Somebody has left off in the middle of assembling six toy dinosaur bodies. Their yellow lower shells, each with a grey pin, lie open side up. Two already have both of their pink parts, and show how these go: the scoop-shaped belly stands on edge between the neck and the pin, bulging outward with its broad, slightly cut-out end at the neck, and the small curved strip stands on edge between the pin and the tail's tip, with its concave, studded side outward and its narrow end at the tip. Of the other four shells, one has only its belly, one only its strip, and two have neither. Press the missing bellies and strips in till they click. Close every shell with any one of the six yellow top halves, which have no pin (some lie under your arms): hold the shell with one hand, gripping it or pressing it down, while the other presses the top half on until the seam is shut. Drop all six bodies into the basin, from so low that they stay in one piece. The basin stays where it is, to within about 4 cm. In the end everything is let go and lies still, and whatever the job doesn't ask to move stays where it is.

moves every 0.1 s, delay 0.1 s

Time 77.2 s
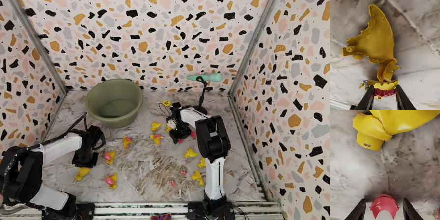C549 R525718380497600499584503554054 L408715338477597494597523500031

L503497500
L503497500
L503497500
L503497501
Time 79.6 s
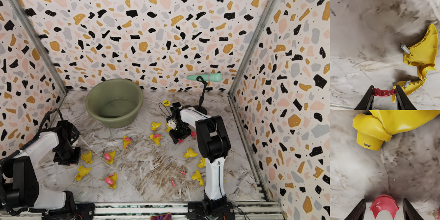C549 R525718380497600499584503554054 L393710341493600497599507512031

L498527500501504496490
L501520501501503497490
L500513501
L499509500
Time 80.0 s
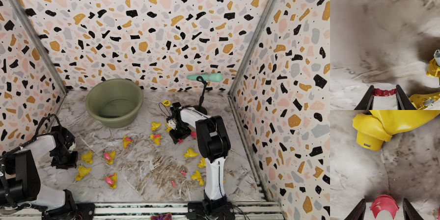C549 R525718380497600499584503554054 L389718340498600497599503512031

L499508499
L500507498
L500507497
L500507497
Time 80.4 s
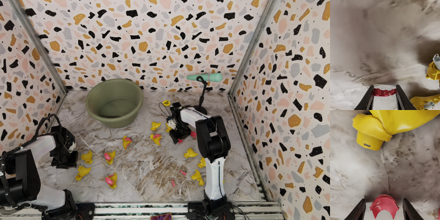C549 R525718380497600499584503554054 L389718340498600498599502511031

L500506497
L500504498
hold
hold
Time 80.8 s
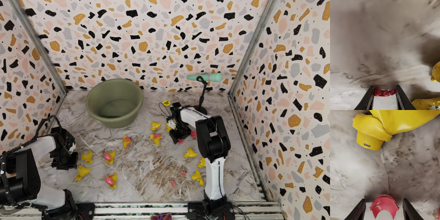C549 R525718380497600499584503554054 L389719339499600497599502512031

hold
L500501499500500500514
L500501499500500500509
L501501499500500500508
L503501499
L502501499
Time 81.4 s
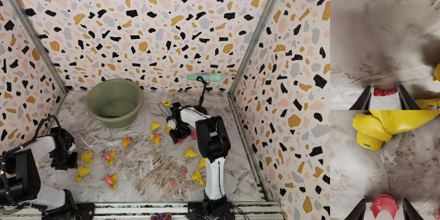C549 R525718380497600499584503554054 L389719339498600498599502512039

L502501498
L502501498
L501500499500499504500
L499500499500498508500
L500499498500498509500
L502499499500500509500
L502499498500499506500
L501500498500499504500
